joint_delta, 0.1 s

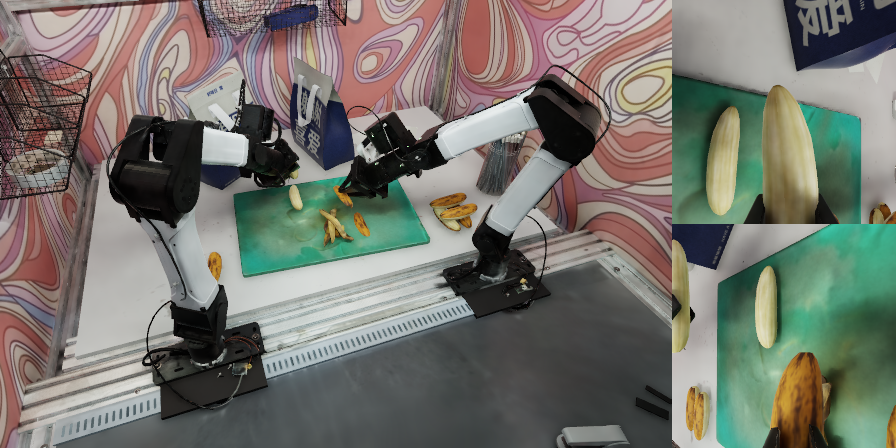R joints 41 74 36 -4 -5 59, 264 -62 102, 50 55 -67, -8 -74 -67, 17. L joints -32 91 56 -6 10 -48, 356 45 127, 53 -55 -65, 0 -77 64, 24. Camera -475 210 709, 70 -23 -67, -32 -95 -1

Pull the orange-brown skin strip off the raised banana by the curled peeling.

R570525527418657481498 L486537555373409586499
